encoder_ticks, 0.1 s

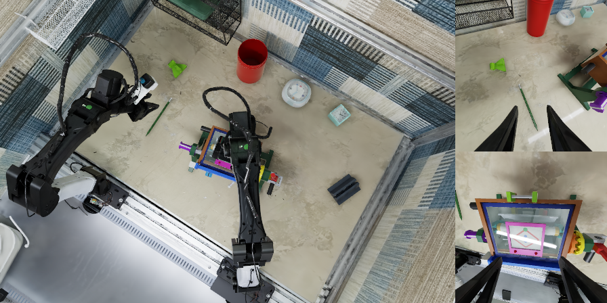R joints 36 117 121 -88 -4 23, 321 -57 196, 3 13 -99, 22 -97 -12, 87. L joints 6 72 54 -34 23 20, 336 272 173, 59 -33 -74, -41 -91 8, 43. Camera 163 -126 1189, 16 9 -98, 53 -85 0
2458,3375,3425,1046,2001,2314,87,2111,2868,2662,1659,2310,2275,43

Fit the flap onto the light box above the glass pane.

2417,3332,3366,1113,1928,2243,88,2130,2918,2597,1864,2292,2241,44
